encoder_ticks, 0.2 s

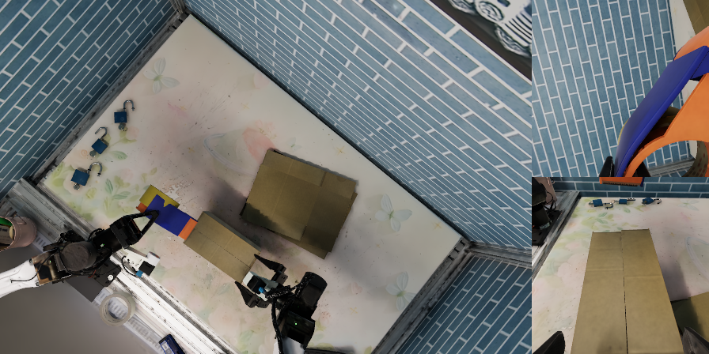R joints 12 94 65 -43 -64 -70, 292 -92 175, -5 91 -41, 100 5 0, 82. L joints -33 39 37 -5 -13 97, 270 177 306, 94 -33 -12, -7 18 -98, 14. Camera 445 -27 1355, 6 5 -100, 62 -79 0
2184,3116,2786,1564,1316,1253,82,1675,2487,2463,1990,1897,3149,14

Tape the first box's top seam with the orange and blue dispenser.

2185,3118,2784,1564,1316,1255,82,1765,2634,2612,1874,1965,3010,0
